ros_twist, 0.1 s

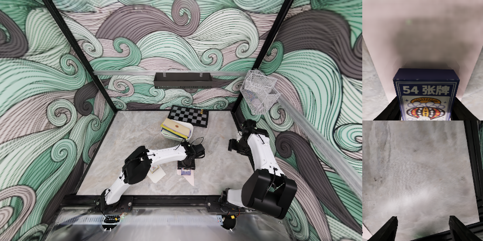R 255 -395 144, 14 -5 -99, -33 -94 0, 69. L 198 -94 19, -1 1 -100, -1 -100 -1, 61. Camera -59 -63 801, 65 0 -76, 0 -100 0

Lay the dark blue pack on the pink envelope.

right_twist: {linear: {x: 0.000, y: 0.000, z: 0.000}, angular: {x: 0.00, y: 0.00, z: 0.00}}
right_gripper: {position: 0.070}
left_twist: {linear: {x: 0.005, y: 0.002, z: -0.001}, angular: {x: 0.00, y: 0.00, z: 0.00}}
left_gripper: {position: 0.047}
